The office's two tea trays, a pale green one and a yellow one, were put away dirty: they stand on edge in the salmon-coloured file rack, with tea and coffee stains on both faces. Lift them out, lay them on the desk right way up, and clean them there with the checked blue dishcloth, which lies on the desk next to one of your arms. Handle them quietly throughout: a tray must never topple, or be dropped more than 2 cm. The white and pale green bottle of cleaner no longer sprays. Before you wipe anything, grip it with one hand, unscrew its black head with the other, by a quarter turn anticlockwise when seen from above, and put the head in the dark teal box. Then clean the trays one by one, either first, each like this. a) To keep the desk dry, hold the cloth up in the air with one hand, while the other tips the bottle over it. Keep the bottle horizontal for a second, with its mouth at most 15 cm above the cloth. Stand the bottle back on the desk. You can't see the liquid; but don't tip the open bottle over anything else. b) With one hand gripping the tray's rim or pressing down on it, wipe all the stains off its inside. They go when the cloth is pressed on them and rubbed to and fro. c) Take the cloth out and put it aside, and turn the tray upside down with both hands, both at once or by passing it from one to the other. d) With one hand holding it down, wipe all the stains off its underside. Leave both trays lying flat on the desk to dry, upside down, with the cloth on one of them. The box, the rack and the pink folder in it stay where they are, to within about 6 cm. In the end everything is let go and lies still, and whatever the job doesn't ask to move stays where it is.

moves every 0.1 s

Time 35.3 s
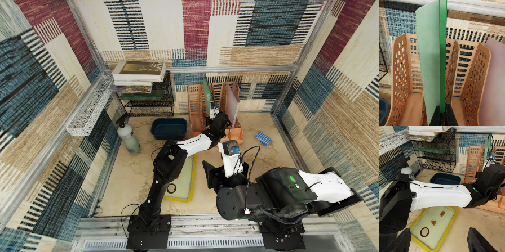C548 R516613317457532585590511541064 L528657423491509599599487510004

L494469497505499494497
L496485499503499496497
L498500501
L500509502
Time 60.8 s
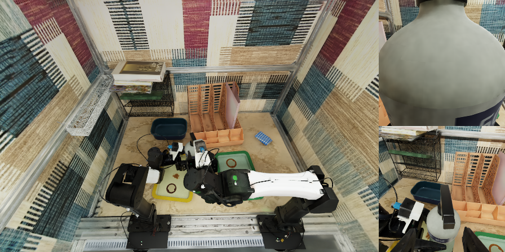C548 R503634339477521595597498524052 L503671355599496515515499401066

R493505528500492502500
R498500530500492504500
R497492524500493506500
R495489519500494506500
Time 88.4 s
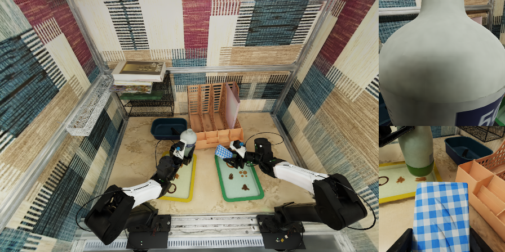C548 R541685364414536536538499592059 L494669372545499589588512455066

R470484493503495505490 L490494495504487499490
R475484498503497505490 L489493497504487499490
R478483501503498505490 L489491497505488498490
R478481501503497504490 L490491497505490498490
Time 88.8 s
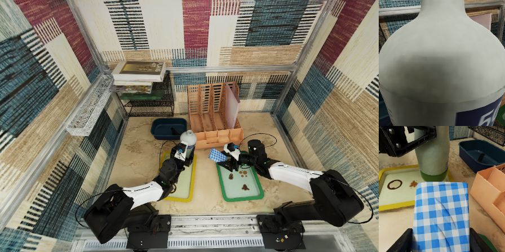C548 R533685359411535529531502595059 L493669371536499593592514464066

R480480502504498504490 L491493497504491498490
R483478504504499504490 L492494498503492499490
R485480504504499504490 L494495497503494499490
R487481505504500504490 L495496498503495499490
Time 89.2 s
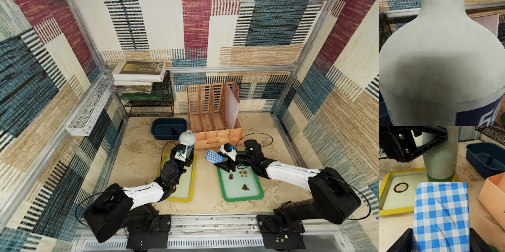C548 R529684358409534525527503596059 L492669371531498595594514470066

R487482505504500504490 L495496498503495499490
R487481505504500504490 L496497497503496499490
R486481505504500504490 L496497497503496499490
R489481506505500504490 L497496498502497499490
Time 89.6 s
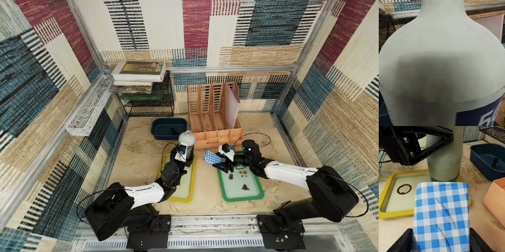C548 R526684357408533522525504597059 L491669370527497596595514474066

R492481507505501504490 L498497498
R494482508505502504490 L499497498
R495482508505502503490 L499497498
R495483507504502503490 L499497499
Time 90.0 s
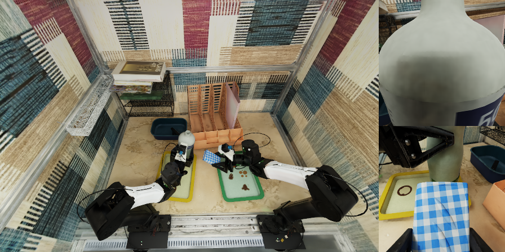C548 R526684357408532522525503597059 L491668370526496597596514475066

R495483507504502503490 L499498499
R496485506504501503490 L500498499
R497489505503501502490
R499494503
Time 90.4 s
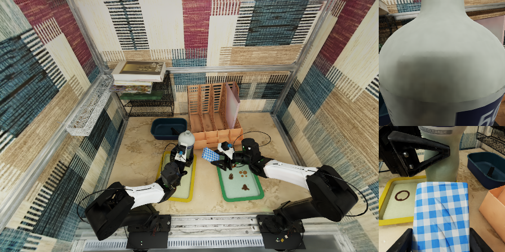C548 R524680358408529524526501597059 L491668370526496597596514475066

R500497501
hold
hold
hold
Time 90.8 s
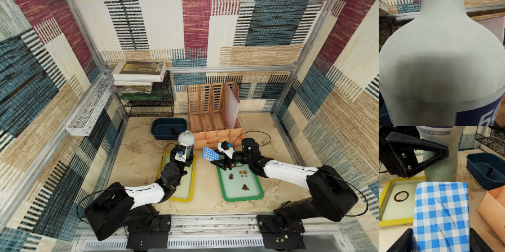C548 R524680359408529525526501597059 L491668370526495597596514475066

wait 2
L503498499501497502490
L505495499502493504490
L515497497503496511490
L521499498503498516490
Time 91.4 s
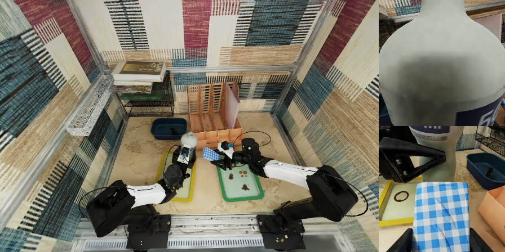C548 R524680359408529525526501597059 L494668368525496597595520476066

L521496499505500521490
L518493500506501523490
L512492502506500525490
L509493503506499526490
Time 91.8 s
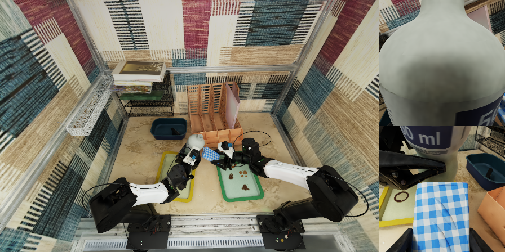C548 R524680359408529525526500597059 L499667366528496596588541476066

L507493503506499527490
L505492502507500528490
L503490503507500527490
L503490503507500527490
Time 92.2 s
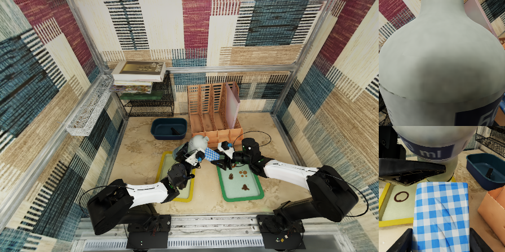C548 R524680359408529525526500597059 L499666366528497596576561480066

L502491504507500528490
L501491504506501528490
L501490504506501528490
L500489505506501528490
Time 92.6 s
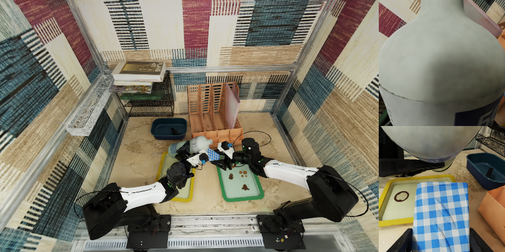C548 R525680359408529525526501597059 L499663366529498596556582485066

L499488506507500528490
L498488506506500528490
L497485505507500527490
L497482505507500527490
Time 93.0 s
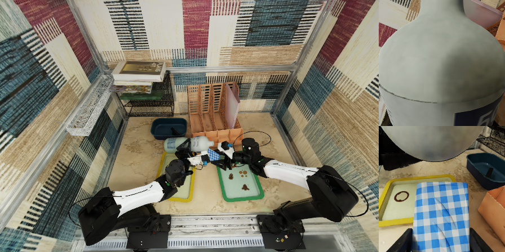C548 R525680359408529525526501597059 L498659366530498595533594491066

L497480505507500527490
L498480505507500527490
L497481505507500527490
L497482505507500527490
